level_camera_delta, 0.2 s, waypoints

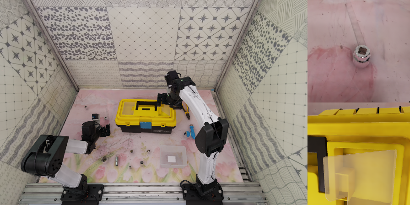R 74 656 530, -24 94 25, 97 25 -1, 92. L -336 829 505, 1 53 85, 100 -3 1, 92. Camera 873, 0 76 65, 100 0 0

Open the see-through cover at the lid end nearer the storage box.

R504497487506504474499 L500500500
